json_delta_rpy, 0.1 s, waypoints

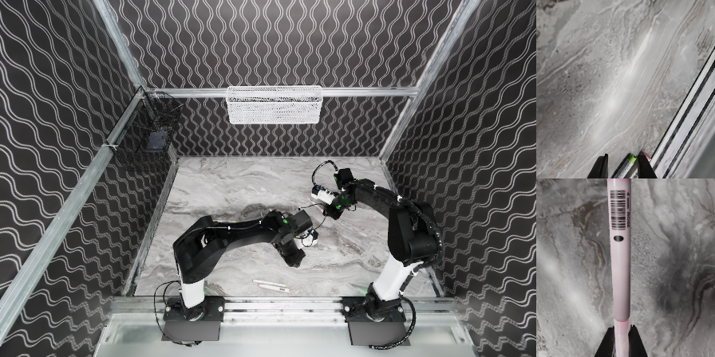R 352 -191 72, 16 30 -94, 80 -60 -5, 10. L 141 -44 80, -19 -31 -93, -82 -48 33, 24. Camera -135 48 899, 63 1 -77, 0 -100 -1

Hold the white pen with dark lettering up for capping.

{"right": {"position": {"x": -10.5, "y": -74.1, "z": -9.8}, "rotation": {"roll": -13.5, "pitch": 2.9, "yaw": 21.8}, "grip": 0.00}, "left": {"position": {"x": -49.3, "y": 10.4, "z": -10.5}, "rotation": {"roll": 11.2, "pitch": -9.3, "yaw": -26.0}, "grip": 0.24}}
